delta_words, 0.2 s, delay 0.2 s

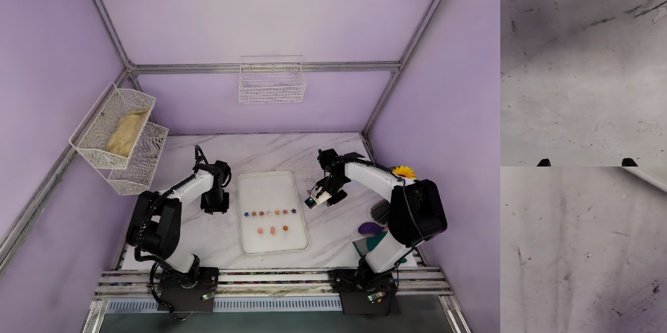R 294 781 427, 1 100 0, -52 0 85, 40. L -140 791 386, -2 100 -4, 100 2 4, 37. Camera 861, -1 79 61, 100 1 0

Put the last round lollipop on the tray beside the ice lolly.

R right 0 tipaway 0 open 1 L left 5 up 8 away 3 tipaway 1 cw 4 tipright 1 open 1
